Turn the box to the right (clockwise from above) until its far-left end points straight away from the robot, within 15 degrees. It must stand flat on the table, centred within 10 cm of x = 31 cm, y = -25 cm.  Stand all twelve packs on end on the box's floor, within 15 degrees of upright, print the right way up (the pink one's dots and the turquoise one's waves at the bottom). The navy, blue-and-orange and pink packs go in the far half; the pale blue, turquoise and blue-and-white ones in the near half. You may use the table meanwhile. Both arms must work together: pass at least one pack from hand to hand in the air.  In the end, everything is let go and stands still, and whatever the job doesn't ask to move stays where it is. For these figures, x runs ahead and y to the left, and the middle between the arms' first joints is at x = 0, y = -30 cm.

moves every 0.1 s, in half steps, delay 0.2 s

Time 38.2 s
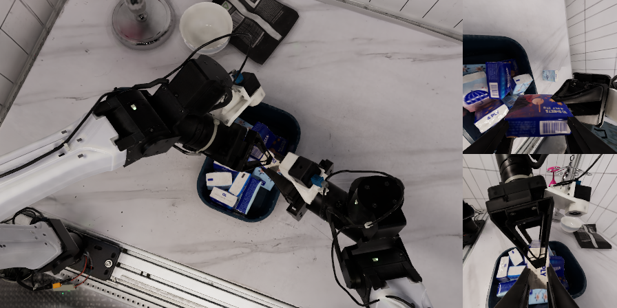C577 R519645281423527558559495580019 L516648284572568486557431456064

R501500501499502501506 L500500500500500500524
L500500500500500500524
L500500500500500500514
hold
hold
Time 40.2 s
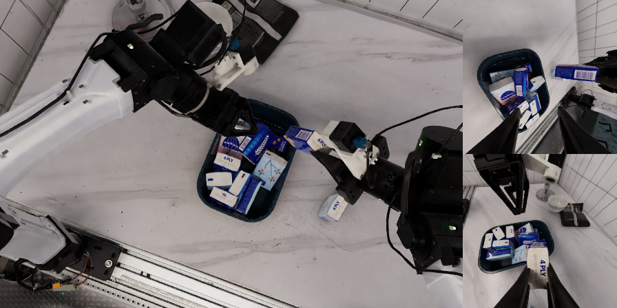C577 R543643287438558553561495579020 L511648298561576479560438450056

R560542474467490473500 L500570527493518525493
R561554471466492475500 L494560508492512521500
R558564468466492475500 L489548494492508515500
R562566473466492475500 L492538488492504512500
R556576475468492478500 L495532488493504510500
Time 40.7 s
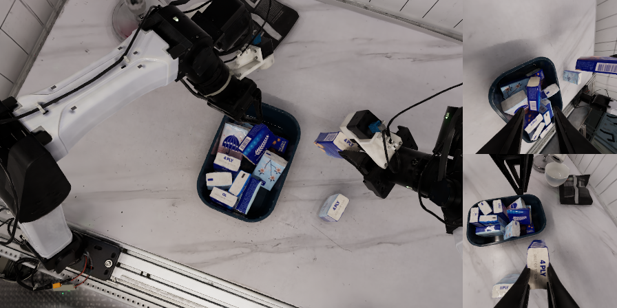C577 R557650288449575541560497580020 L514656304552582475562444445044

R545574478474492481500 L493532490491504508500
R532568476479492486500 L493532493491502508500
R518560478485494492500 L493532493491502508500
R508554479489494497500 L493532490491502508500
R499552479489496500500 L492532491491502508500
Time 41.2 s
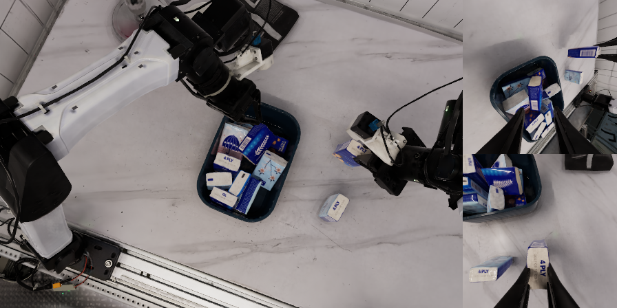C577 R567662287459586531558498581020 L513657304551582475562444445044

R496542481490496501500 L493528493493502507500
R495536483491496502500 L493518493494502505500
R495532483491496502500 L495508491496502504500
R492536480490496504500 L496502493
R494536479490496504500 L496500496
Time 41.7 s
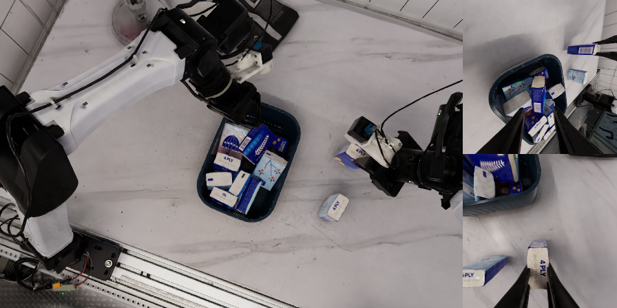C577 R567668287461586531558497581020 L513660303549583472563445446044

R492536477490496504500
R492536480490496504500
R492530480490496504500
R492524480490496504500
R492520477491496505500
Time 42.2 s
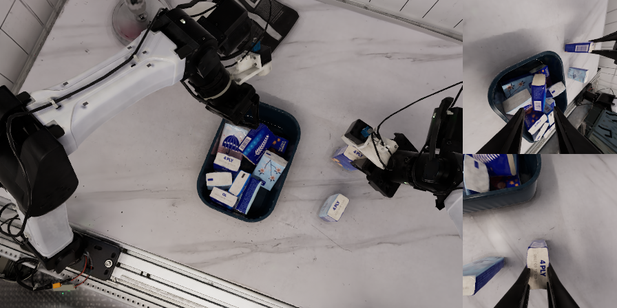C577 R567671287461587531558497581020 L512660303548583471563445446044

R492518477491496505500
R491516478491496505500
R494510484493498504500
R493508487493498504500
R493506487493500504500
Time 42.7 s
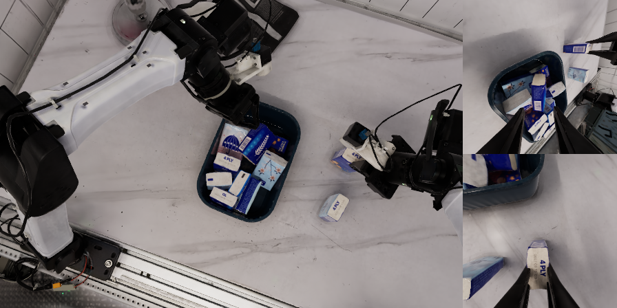C577 R567673286460587530557498582020 L512660303548583471563445446044

R495506488493500504500
R496504490494500503500
R498504491
R499504493
R499502496
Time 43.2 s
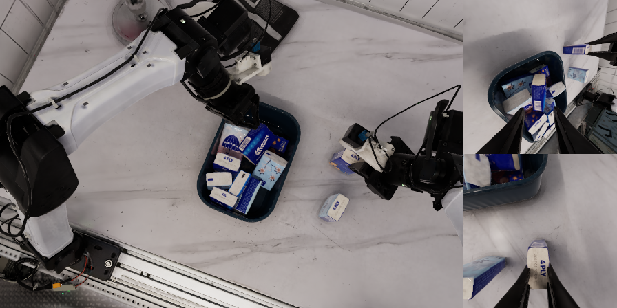C577 R567673286459587528556500583020 L512660303548583471563445446044

R500502497
hold
hold
hold
R501502499499500499523 L504502507499498499500
R501502499499502499523 L507504510499496496500
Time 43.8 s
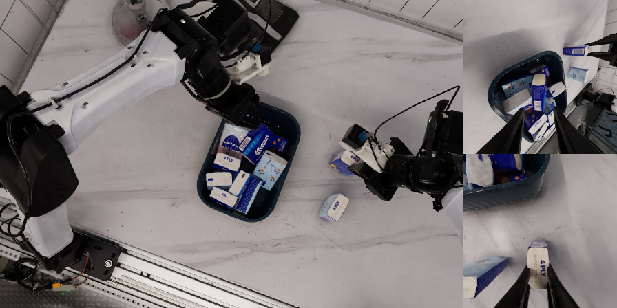C577 R566673285458587527556501583020 L512660303548583471563445446044

R503500503501502499514 L509506516497496494500
R504492510507500499500 L512508519496494493500
R505488514509500498500 L511508517497494494500
R504488516509500498500 L508504514499494496500
R502488514509500498500 L512506508
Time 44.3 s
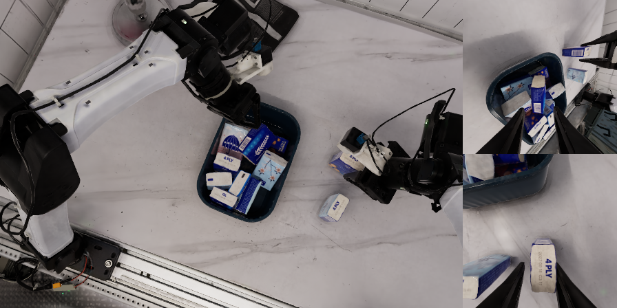C577 R566675283458588524556505582042 L513662304550582470563443447044

R504488513507500499500 L514514501
R502490509 L513514499
R501490507 L514516498
R500490506 L518514499
R501492504 L519516496
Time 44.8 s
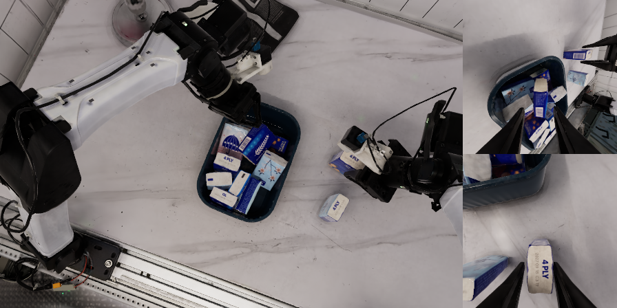C577 R567675284458587525557503582042 L514663304551581471563442448044

R501492504 L521518494
R500492503 L520520492
R500492503 L520520492
R500496503 L517516495
L514510498
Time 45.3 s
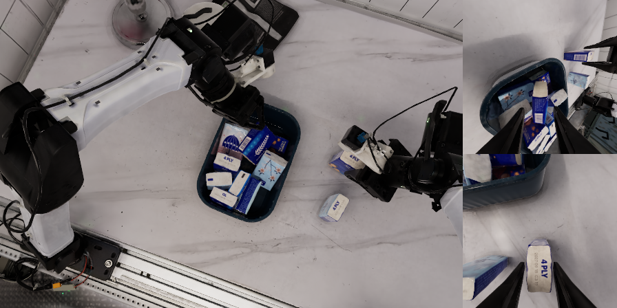C577 R567674284459587526557502582042 L516666303551581471563442449044

L511508500
L508506500
L507506499
L506506497
L504504499
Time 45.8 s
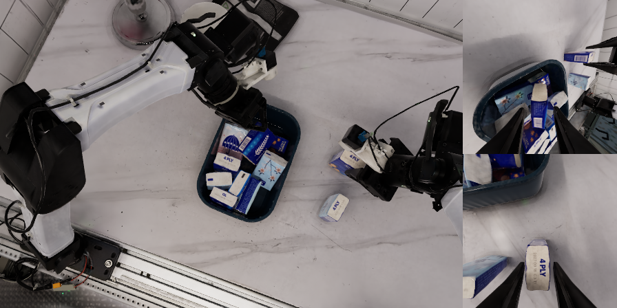C577 R567674285459587527557501582042 L517666303552581472563442449044

hold
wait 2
L504506499
L509512498
L512518495
L509520495
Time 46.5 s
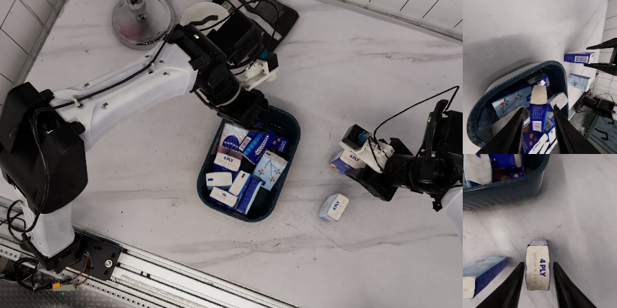C577 R567674285459587527557501582042 L518667302552581472563441449044

L507518496
L509516498
L510514499
L507512499
L503508500
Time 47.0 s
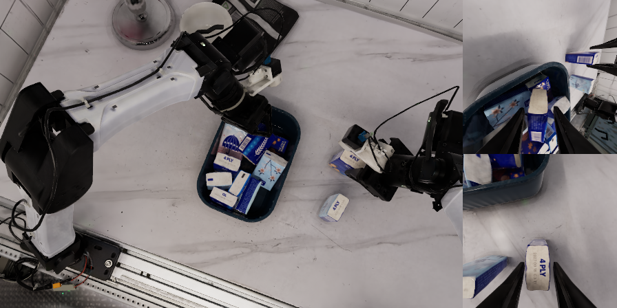C577 R567674285459587527557501582042 L520671301552580471563441449044

L500504503
L499504501
L499504501
L499504501
hold
hold
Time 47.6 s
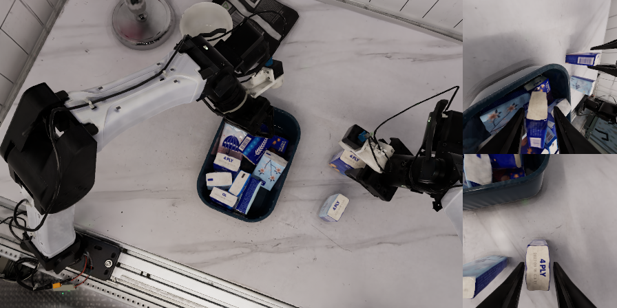C577 R567674285459587527556502583042 L521671301552581472563441449044

hold
hold
hold
R500470500 L500500500500500500471
R500440500 L500500500500500500471
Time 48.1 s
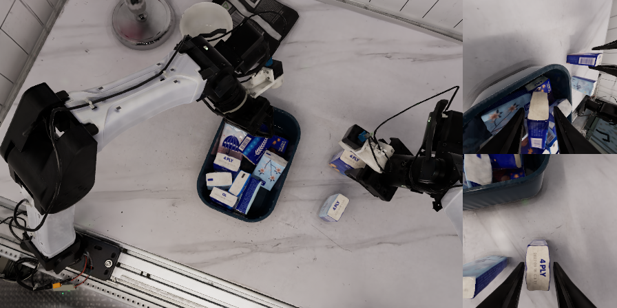C577 R567674285459587527556502583042 L521672301552581472563442449044

R499426499 L500500500500500500485
R499430493 L487472504500500500495
R496442484 L476446509500500500495
R495456483 L467430511500500500495
R488458484491510502500 L463406515501502499505
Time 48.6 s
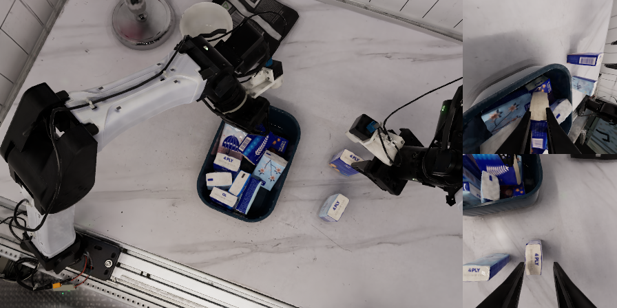C577 R567663287459587528557500582042 L520672300550581471564442449020

R482456487488520505500 L457388521503502494500
R476458489483534508500 L463384515510502491500
R471462492477542508500 L469392507513504488500
R468468492473548509500 L481414491526506481500
R472472493471552507500 L491432487538508476500
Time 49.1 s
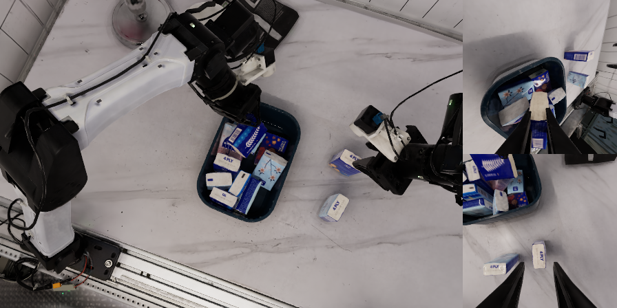C577 R564657286458587527565509575042 L514661303549582471565443449019

R475474491471554507500 L495444486548510472500
R476472492471556507500 L509444492557510467500
R476470492471556507500 L519444496562512464500
R476468495473556506500 L523444501564510463500
R476470495472556505500 L524442505565510462500
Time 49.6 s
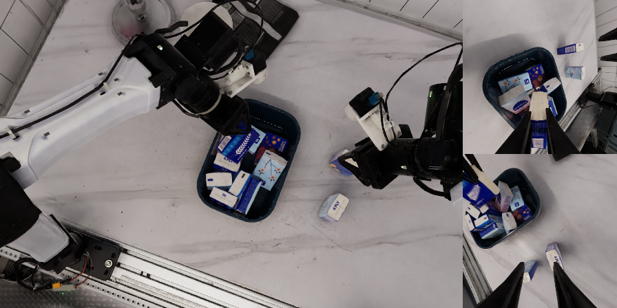C577 R557653286458588523582526551042 L511656297557581485556449435019

R478474493472556505500 L525440507565510462500
R478476493470556506500 L524440505565510462500
R478480493470556506500 L524438505565508462500
R479480495470556506505 L522436504565508462500
R478484496469556504505 L522432504565508462500
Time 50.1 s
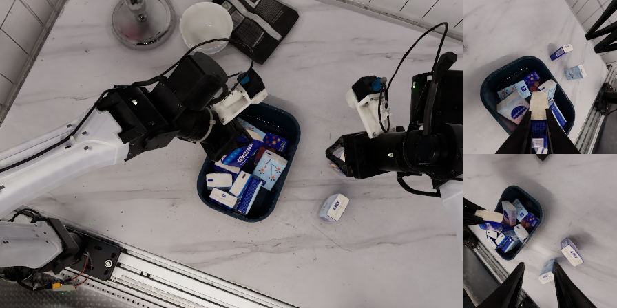C577 R550647286459589521591537519042 L512654293569572505543464417019

R478488496467556506500 L521430502565508462500
R478494496467554506500 L521428502565508462500
R478496496466554504500 L521426502565508459500
R478494496466554504500 L521422502565508459500
R477492499467556506500 L520418501567508457500
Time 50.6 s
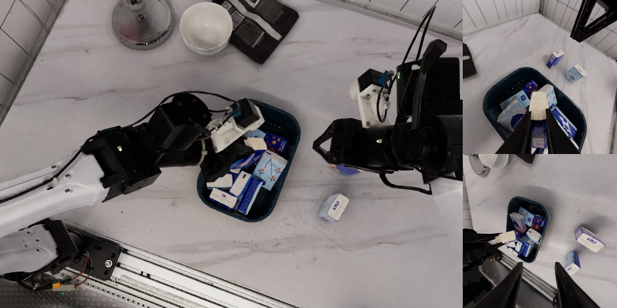C577 R544642286459589519588544484046 L513653288579558519533486407019

R478492496467556506500 L520412498568508456500
R478492496467556506500 L520406498567508455500
R476492498467554506500 L519402496568508453500
R475492499467554506500 L517404504554504458500
R475492499467554506500 L514410509540500466500
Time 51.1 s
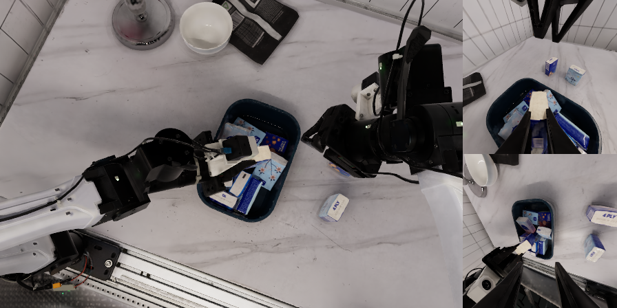C577 R538638286458589516575544450046 L515652284588539527524511404020

R473492498467554506500 L512418513527498473500
R472492496467554506500 L508434512518498478500
R473492498467550506500 L505444509513498482500
R478494496472546505500 L504450507512498483500
R483498496474540505500 L503456506510498488500
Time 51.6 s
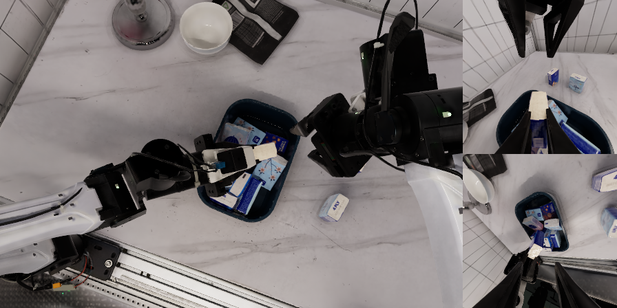C577 R532634286457589515553538424046 L516646285592527530525520405020

R490504495482528501500 L501464504509500489500
R490504498483524499500 L501474501505500493500
R489504500484524501500 L501486501
R487502501484524501500
R486502499483526499500
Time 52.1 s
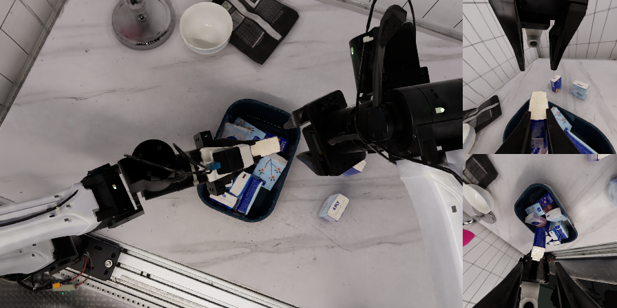C577 R528632286456589513536531412046 L516641285593520531526524406020

R492504500486520499500
R497508500490514498500
R501512499493508495500
R503512500495504494500
R503512500496502496500
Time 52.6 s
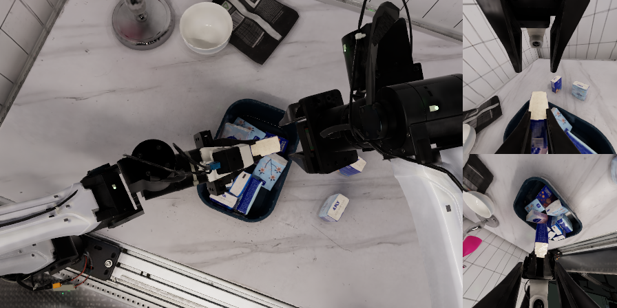C577 R526630286455588513526527407046 L517640285593520531527524407020

R503512500496502496500 L500506500
R504510502 L500506500
R503508500
R503506500
R503504500
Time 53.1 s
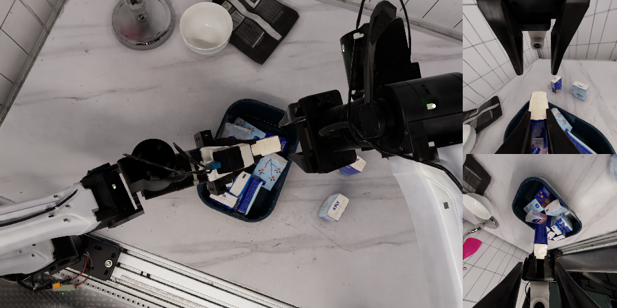C577 R526631286455589511525525407046 L517641285593520531526524406020

hold
hold
hold
hold
R494516500
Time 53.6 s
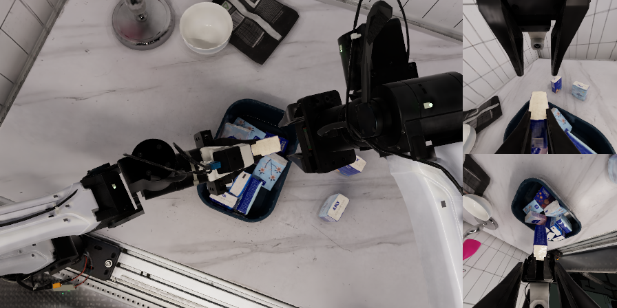C577 R526632286456589511526525407046 L517641285593520531526524406020

R489530502498502504500
R483538502
R480530508
R480516511508502503500
R481510512510500505500
R483508511510500505500
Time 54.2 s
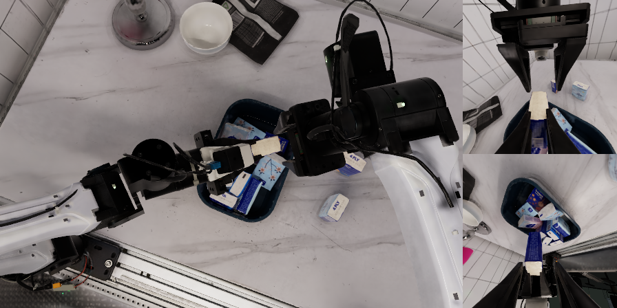C577 R524641285457590507525519405046 L517641285593520531526524406020

R484506509508502503500
R487502507508502503500
R487498507508500503500
R490498507508500503500
R491498505508500503500
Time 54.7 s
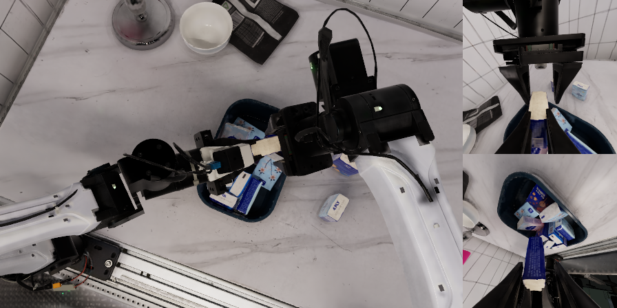C577 R522645286456590507525520405046 L517641285593520531526524406020

R490498504507500502500
R493492501507500502500
R494488503507500502500
R499484501506500503468
R501482499506502503468
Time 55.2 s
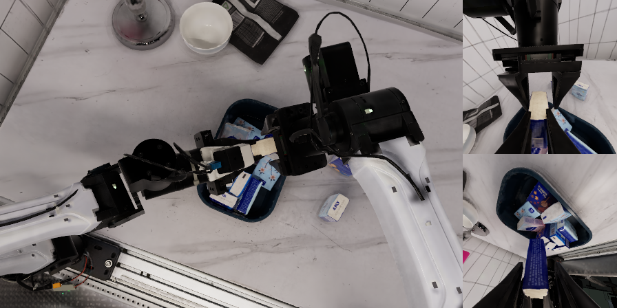C577 R520647287456589508525521406046 L517641285593521531526523406020

R501482499506500503482
R501482499
R501482499
R501482499
R501482499504502502506
R501484499
R501484499
R501486499
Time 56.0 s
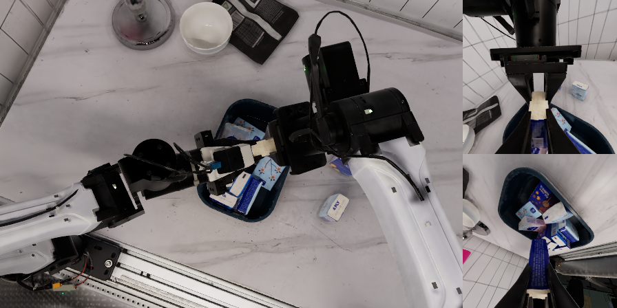C577 R520646287456589509525522406019 L517641285593520531526523406019

R501490499 L499504501
R499494499 L497508500
R497496497 L496510501
R497498497 L496510501
R499498499 L497510500
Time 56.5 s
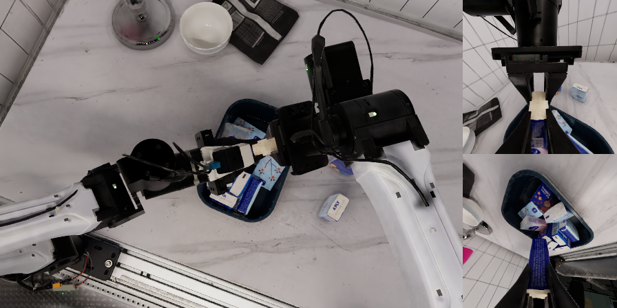C577 R521645287456589511525524406019 L517639285593519531526523406019

L497510500
R497498497 L497510500
R497498497 L496510501
R497498497 L497510500
L497510500
L497510500
L497510500
L497510500
L497510500
L499508501
L499508501
L499508499
L499508499500500503522
L500508500500500503522
L500504500500500500513
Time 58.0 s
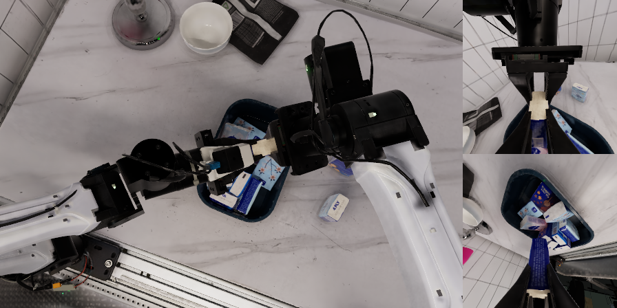C577 R520645287456589511524523406019 L517640285593520531526523406027

R503508506 L506480497503502492500
R504516510 L509468498506504486500
R504516510 L509466498506504486500
R504516510 L479462489506504486500
R505516509 L451462480503502489500
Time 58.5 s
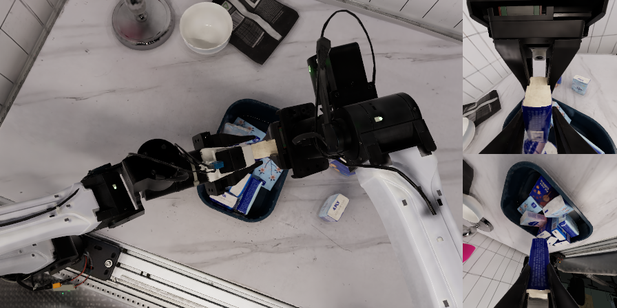C577 R520643286454588511523524406020 L516644286591525532527523406040

R504516507 L426462470503504492500
R524494494497500494500 L437464476502502493500
R543470482499500493500 L454484483
R561448471498502491500 L469508485497504506500
R549452474497502494500 L479518489495504507500
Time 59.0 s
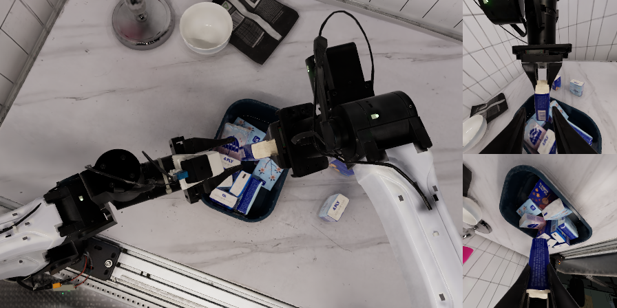C577 R522644286456589510524522406020 L506636282593516533529524407040

R552450462496500493500 L486516494495506515500
R559448451496500493500 L493516498495508524500
R572442445496502490500 L496514501496510531500
R582448441496502490500 L499504501496512531500
R585460438496502487500 L499508499494512535500
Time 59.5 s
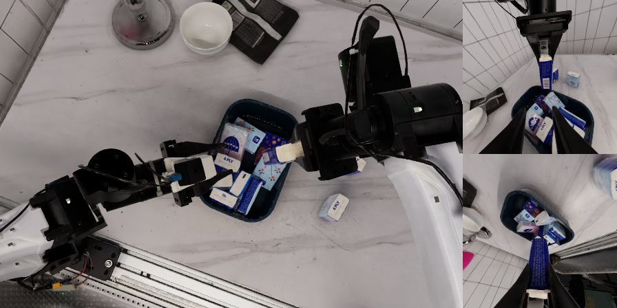C577 R533638282461592507523517404020 L503640281591528531524525406040

R583474434493500487500 L497520497493512539500
R556484446495498491500 L496522496495510530500
R556494446492498491500 L492522497493510528500
R560498444493500490500 L490520498493510531500
R573500438492500488500 L494512500493512534500
